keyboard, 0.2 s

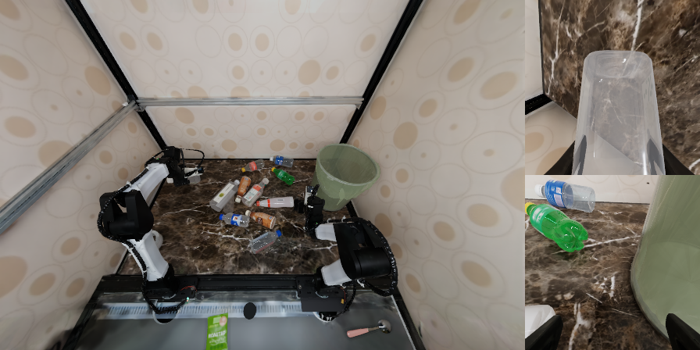R 240 728 442, 11 47 88, 99 -9 -8, 95. L -423 673 536, -15 89 42, 30 45 -84, 55. Camera 799, 0 77 64, 100 -1 0

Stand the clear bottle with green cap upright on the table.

L> r1 w12 k3 e4 j6 x41
